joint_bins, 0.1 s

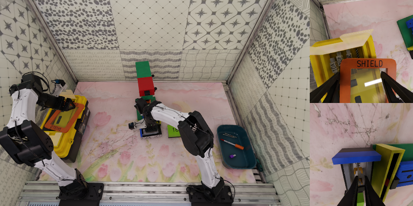R joints 43 121 93 -53 3 -57, 322 -8 51, 13 7 -99, 97 18 14, 15. L joints 27 102 97 -68 19 36, 371 436 201, 40 -18 -90, -22 -97 10, 90. Camera -120 -50 883, 60 2 -80, 2 -100 0

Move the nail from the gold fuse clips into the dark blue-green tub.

128 128 127 130 128 128 44 128 125 125 129 128 128 247
